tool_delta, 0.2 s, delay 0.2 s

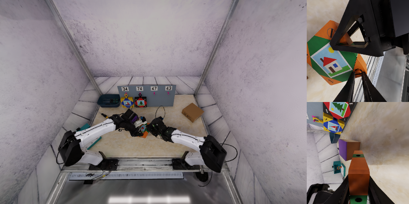R -43 753 381, -59 64 49, 60 76 -26, 30. L -97 735 322, 61 79 -9, 43 -43 -80, 14. Camera 893, 0 75 66, 100 0 0

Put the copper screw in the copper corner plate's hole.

R501495500503500500470 L500495498493511579486
